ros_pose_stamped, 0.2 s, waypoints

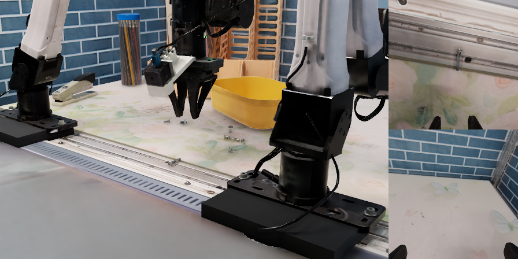R 367 -331 123, 98 -11 -19, -8 -99 15, 94. L 67 -53 86, -5 0 -100, -20 98 1, 24. Camera -539 -562 296, 74 60 -30, 63 -78 0
right_pose: {position: {x: 0.3669, y: -0.3308, z: 0.1227}, orientation: {x: 0.770, y: 0.017, z: 0.633, w: 0.083}}
right_gripper: {position: 0.0936}
left_pose: {position: {x: 0.0668, y: -0.0533, z: 0.0862}, orientation: {x: 0.101, y: -0.995, z: -0.004, w: 0.025}}
left_gripper: {position: 0.0236}

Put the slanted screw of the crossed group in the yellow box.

right_pose: {position: {x: 0.3669, y: -0.3309, z: 0.1230}, orientation: {x: 0.769, y: 0.017, z: 0.633, w: 0.083}}
left_pose: {position: {x: 0.0508, y: -0.0550, z: 0.0645}, orientation: {x: 0.074, y: -0.997, z: 0.008, w: 0.003}}
left_gripper: {position: 0.0249}
